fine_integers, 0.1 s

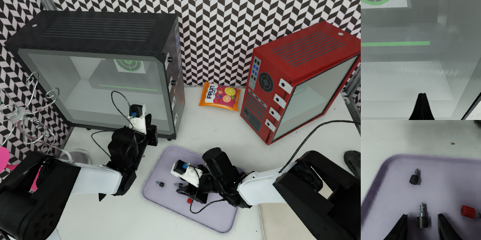R 296 61 16, 18 79 -58, 97 -23 -1, 40. L 470 169 151, 98 -16 -12, -16 -99 0, 0. Camera 2 -2 725, 62 9 -78, 5 -100 -8
29625,6148,1577,-18704,-14689,-9458,3960,46971,16938,15139,22694,-1822,20060,0

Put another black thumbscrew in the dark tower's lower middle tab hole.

29618,6145,1562,-18677,-14709,-9455,588,46971,16938,15139,22694,-1822,20060,0
